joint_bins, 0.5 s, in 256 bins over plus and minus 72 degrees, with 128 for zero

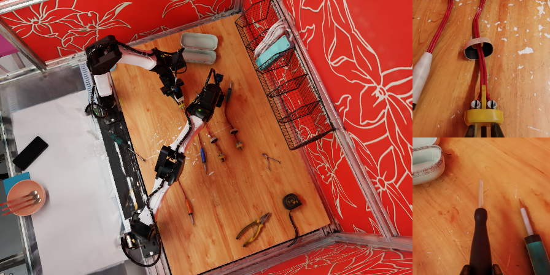R joints 44 155 134 -18 -8 0, 491 190 56, 48 63 -61, 76 -65 -7, 18. L joints 1 102 53 -31 44 78, 314 192 44, 15 -70 -69, -98 -18 -3, 14. Camera 246 -350 1400, 9 24 -97, 94 -33 1

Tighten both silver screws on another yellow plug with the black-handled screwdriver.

128 130 126 132 127 128 12 128 128 128 128 128 129 20
